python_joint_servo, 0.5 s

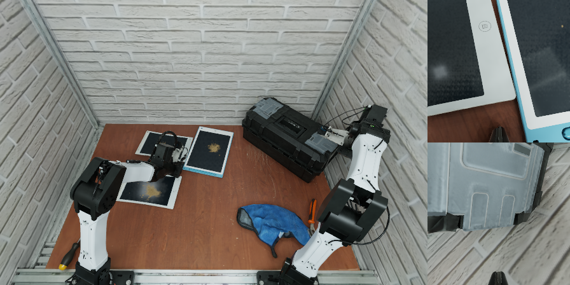R joints -32 105 103 -53 -3 -88, 409 -546 241, 52 -26 -81, 67 -46 58, 0. L joints -22 121 67 5 0 1, 468 105 14, 60 -26 -75, -40 -92 0, 0. Camera -122 -56 891, 64 0 -77, 0 -100 1
right.servo_j([-0.555, 1.824, 1.796, -0.920, -0.058, -1.531])
right.gripper.move(0.000)
left.servo_j([-0.386, 2.105, 1.171, 0.082, -0.002, 0.015])
left.gripper.move(0.000)

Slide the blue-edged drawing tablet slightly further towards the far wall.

right.servo_j([-0.566, 1.823, 1.686, -0.814, -0.060, -1.539])
left.servo_j([-0.395, 2.098, 1.180, 0.060, -0.007, 0.009])
